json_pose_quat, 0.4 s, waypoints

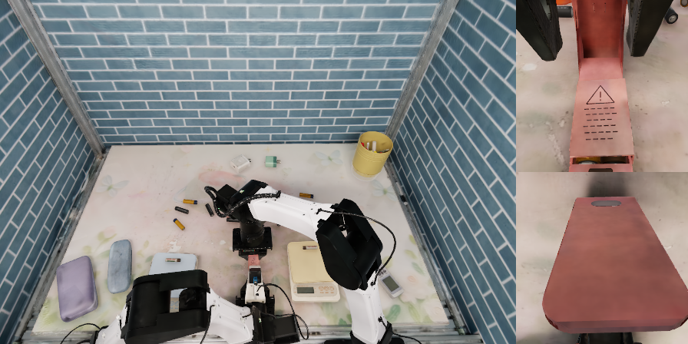R 236 -34 84, -9 -2 -100, 1 -100 2, 29. L 190 -36 15, 92 1 -40, 0 -100 -1, 32. Camera -143 -31 866, 66 -2 -75, -3 -100 1
{"right": {"position": [0.236, -0.034, 0.084], "rotation": [0.012, 0.999, 0.006, -0.046], "gripper": 0.029}, "left": {"position": [0.190, -0.036, 0.015], "rotation": [0.005, -0.835, 0.002, -0.550], "gripper": 0.032}}

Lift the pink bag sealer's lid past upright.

{"right": {"position": [0.253, -0.031, 0.086], "rotation": [0.003, 1.000, 0.006, -0.020], "gripper": 0.028}, "left": {"position": [0.191, -0.036, 0.012], "rotation": [0.005, -0.842, 0.006, -0.540], "gripper": 0.000}}
